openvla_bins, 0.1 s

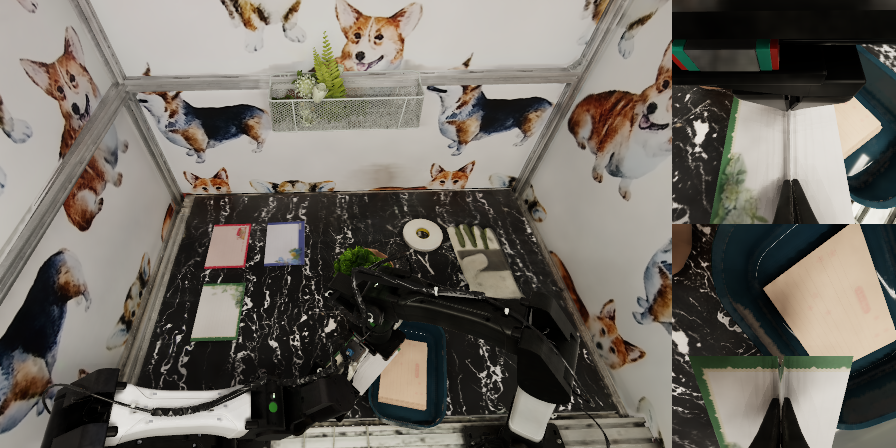R 85 270 790, 3 64 77, 72 52 -46, 2. L 30 313 753, 53 -2 85, 73 52 -44, 2. Camera 894, -1 -64 -77

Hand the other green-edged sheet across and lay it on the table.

128 128 129 128 128 128 0 128 128 128 128 128 128 0
